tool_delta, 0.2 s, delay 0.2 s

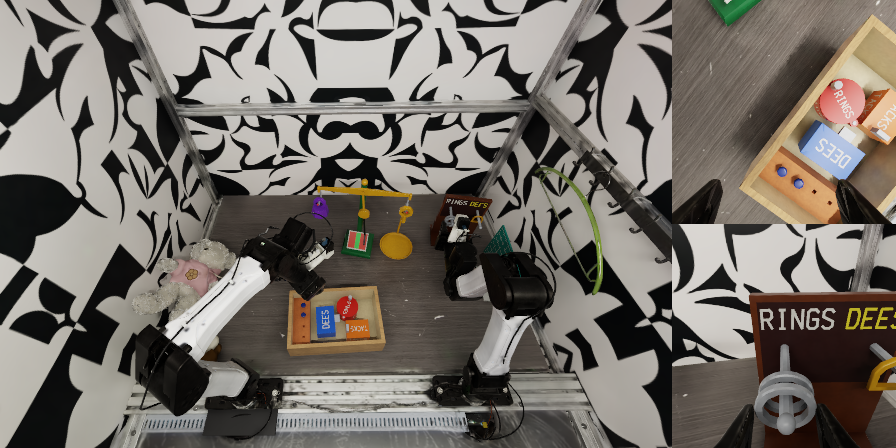R 390 758 598, 18 3 98, 98 0 -18, 40. L -71 710 369, 30 92 24, 65 -1 -76, 77. Camera 903, 0 78 62, 100 0 0

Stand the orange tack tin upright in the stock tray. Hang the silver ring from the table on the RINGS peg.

R501500500500500500489 L510500493501507502499
